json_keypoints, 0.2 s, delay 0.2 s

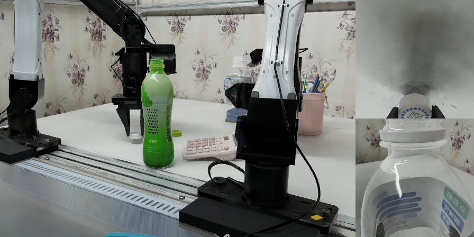R 416 -62 111, 42 91 -4, 91 -42 -3, 58. L 178 102 32, 0 0 -100, 53 -85 0, 29. Camera -490 -482 265, 80 55 -22, 56 -83 0
{"right": {"points": [365.1, -170.3, 115.0, 380.3, -45.0, 111.7, 451.3, -78.2, 109.5]}, "left": {"points": [178.5, 102.2, 152.5, 191.4, 81.6, 32.4, 165.0, 123.3, 32.5]}}

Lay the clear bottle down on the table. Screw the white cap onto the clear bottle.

{"right": {"points": [356.3, -114.9, 145.3, 377.0, 8.4, 138.7, 441.0, -22.8, 141.2]}, "left": {"points": [194.0, 103.4, 207.7, 209.1, 83.3, 88.4, 182.7, 116.6, 87.1]}}
